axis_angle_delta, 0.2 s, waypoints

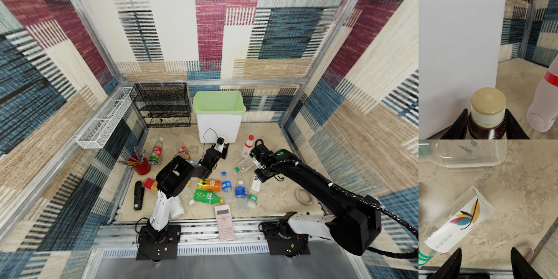R 239 -242 132, 21 -23 -95, 43 -85 30, 57. L 452 -52 125, 81 -58 -7, -58 -81 1, 41. Camera -44 56 795, 62 -1 -78, -3 -100 -1

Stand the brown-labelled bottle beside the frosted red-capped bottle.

right position: 0.0 0.0 0.0; gripper: 5.6
left position: 0.4 0.1 0.4; rotation: -0.42 -0.89 -0.17 3.0; gripper: 3.3
